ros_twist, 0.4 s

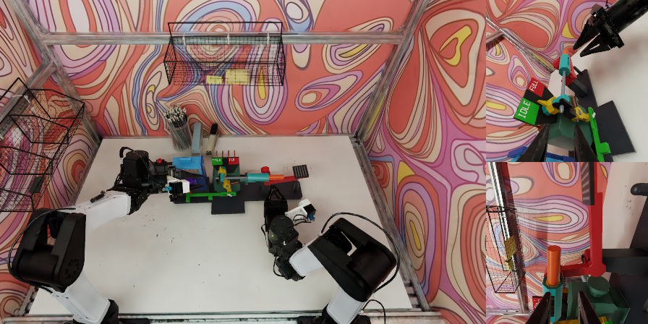R 357 -154 151, 100 0 -1, -1 -5 -100, 27. L 373 78 190, 21 -96 -19, -71 -2 -70, 24. Camera -129 -56 880, 64 0 -77, -1 -100 0

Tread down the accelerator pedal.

right_twist: {linear: {x: -0.003, y: 0.001, z: 0.001}, angular: {x: -0.01, y: -0.01, z: 0.01}}
right_gripper: {position: 0.028}
left_twist: {linear: {x: -0.002, y: 0.000, z: 0.000}, angular: {x: 0.00, y: 0.01, z: -0.01}}
left_gripper: {position: 0.025}
